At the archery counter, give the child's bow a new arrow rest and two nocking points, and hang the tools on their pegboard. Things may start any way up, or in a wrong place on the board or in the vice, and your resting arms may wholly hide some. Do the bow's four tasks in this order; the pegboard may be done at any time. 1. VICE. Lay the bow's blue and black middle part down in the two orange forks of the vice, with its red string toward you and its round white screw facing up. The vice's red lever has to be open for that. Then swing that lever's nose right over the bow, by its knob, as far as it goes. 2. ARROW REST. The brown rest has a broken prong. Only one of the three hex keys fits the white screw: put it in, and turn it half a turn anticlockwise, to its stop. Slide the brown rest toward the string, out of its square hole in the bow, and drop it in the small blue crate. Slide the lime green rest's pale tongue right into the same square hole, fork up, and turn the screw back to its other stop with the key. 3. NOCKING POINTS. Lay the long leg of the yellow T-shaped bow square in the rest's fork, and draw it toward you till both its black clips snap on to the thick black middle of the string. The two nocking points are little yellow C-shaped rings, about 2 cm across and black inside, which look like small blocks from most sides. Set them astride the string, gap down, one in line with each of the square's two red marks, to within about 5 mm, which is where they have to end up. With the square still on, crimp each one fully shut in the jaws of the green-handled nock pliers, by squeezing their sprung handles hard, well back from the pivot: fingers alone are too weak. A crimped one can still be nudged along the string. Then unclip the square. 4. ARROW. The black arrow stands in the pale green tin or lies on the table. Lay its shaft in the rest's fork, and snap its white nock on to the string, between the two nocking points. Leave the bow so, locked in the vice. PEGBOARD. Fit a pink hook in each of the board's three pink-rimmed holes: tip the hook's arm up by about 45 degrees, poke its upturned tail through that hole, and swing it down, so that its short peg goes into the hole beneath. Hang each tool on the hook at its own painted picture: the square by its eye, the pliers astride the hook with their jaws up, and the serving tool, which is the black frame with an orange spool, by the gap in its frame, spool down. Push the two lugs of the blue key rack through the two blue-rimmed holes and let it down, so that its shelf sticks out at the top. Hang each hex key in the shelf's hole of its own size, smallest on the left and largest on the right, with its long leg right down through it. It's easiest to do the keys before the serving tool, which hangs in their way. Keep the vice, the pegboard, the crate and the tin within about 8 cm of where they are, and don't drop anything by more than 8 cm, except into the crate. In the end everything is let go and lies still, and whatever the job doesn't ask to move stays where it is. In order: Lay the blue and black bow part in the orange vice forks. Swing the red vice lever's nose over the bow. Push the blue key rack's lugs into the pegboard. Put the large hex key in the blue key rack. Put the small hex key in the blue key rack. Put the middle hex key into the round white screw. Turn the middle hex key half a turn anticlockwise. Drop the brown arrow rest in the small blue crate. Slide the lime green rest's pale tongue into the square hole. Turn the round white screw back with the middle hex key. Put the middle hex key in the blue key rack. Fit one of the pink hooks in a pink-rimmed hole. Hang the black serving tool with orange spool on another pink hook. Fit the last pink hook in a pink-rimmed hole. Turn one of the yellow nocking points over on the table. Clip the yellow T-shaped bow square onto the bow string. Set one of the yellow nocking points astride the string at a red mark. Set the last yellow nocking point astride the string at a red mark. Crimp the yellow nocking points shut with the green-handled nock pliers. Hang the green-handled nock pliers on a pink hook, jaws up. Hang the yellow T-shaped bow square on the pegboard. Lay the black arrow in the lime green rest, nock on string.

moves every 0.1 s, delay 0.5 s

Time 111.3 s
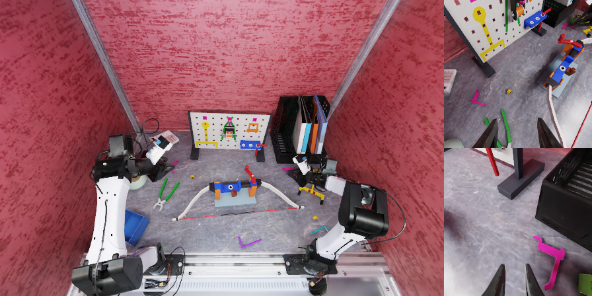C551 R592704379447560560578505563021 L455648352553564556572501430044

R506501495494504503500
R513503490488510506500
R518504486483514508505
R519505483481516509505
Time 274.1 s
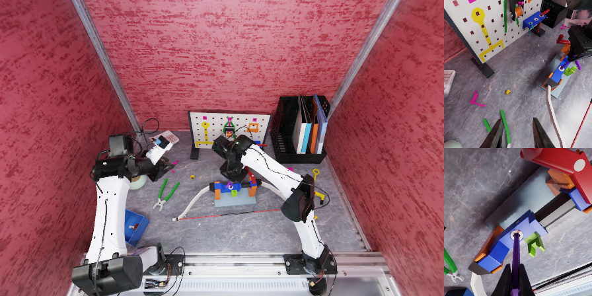C551 R515681352497600504579505439008 L455648352554564555571500429034

R502502501499523501493
R502502501500515501493
R503502501500508500493
R503502501500505500493
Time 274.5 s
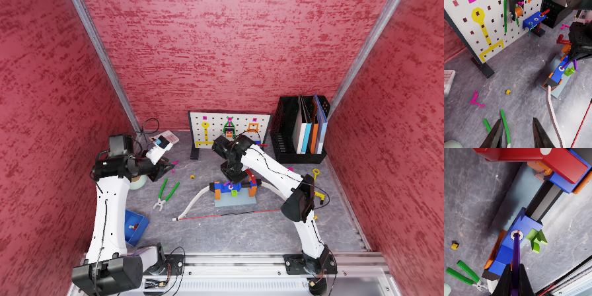C551 R515681352497600505558506419008 L455648352554564555571500429034

R503502501500504500493
R503502501500504500493
R503502501500504500493
R503502501500503500493
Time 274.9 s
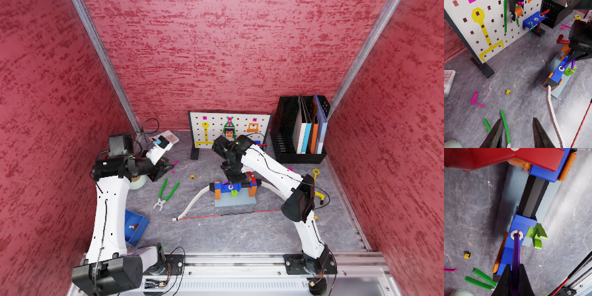C551 R515681352496600505541506409008 L455648352554564555571500429034

R503502501500503500493
R503502501500503500493
R503502501500503500493
R503502501500503500493
R503503501500503500493
R503502501500503500523
R503502501500503500523
R503502501500502499517
R503495500
R503491500
R503491500
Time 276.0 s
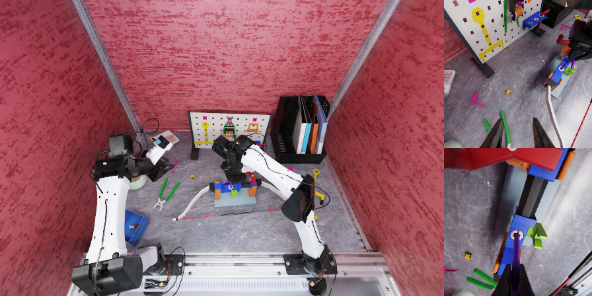C551 R515682352496600505539506408010 L455648352554564555571500429034

R503491500
R503492500
R502492500
R502492500
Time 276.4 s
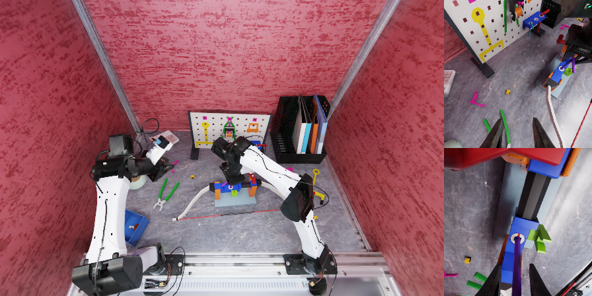C551 R514684352497600504537505407029 L455648352554564555571500429034

R501492500
R501494501
R501495500
R501496500
R500498500
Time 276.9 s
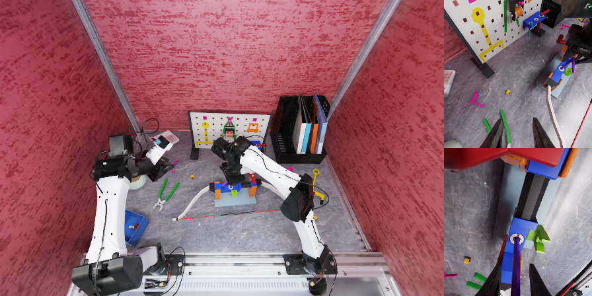C551 R515684352497600504537505407029 L455648352554564555571500429034

hold
R500502500
R500502500
R500502500
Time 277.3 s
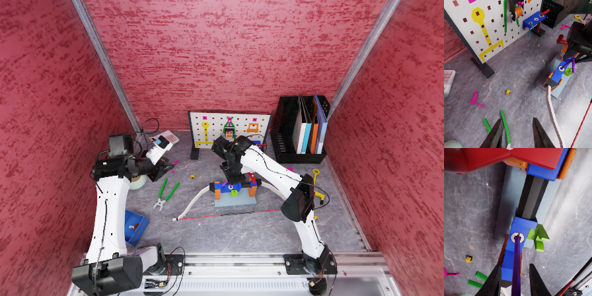C551 R515683352497600505537506407029 L455648352554564555571500429034

R500502500
R500502500
R500502500
R500502500
R500502500
R500496498500500501500 L513506499501501499500
R500490496 L527513497502503498500
R501484495501500502500 L538518496503503498500
R505483498502500502500 L538516499505502498500
R510486501503500501500 L536513504507500497500
R514488503 L534512507507498497500
